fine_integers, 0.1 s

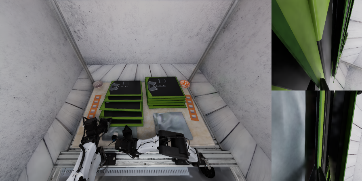R 205 141 46, 91 21 -35, 35 3 94, 4. L 252 269 85, 77 -40 -50, 48 -14 86, 6. Camera -59 61 801, 66 0 -75, 0 -100 -1
20478,14122,4555,13686,16369,11780,406,25180,26908,8506,17797,12026,6002,623

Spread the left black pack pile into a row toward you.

17821,13951,4950,13727,16668,11765,0,25262,27072,8453,17855,12472,5726,340
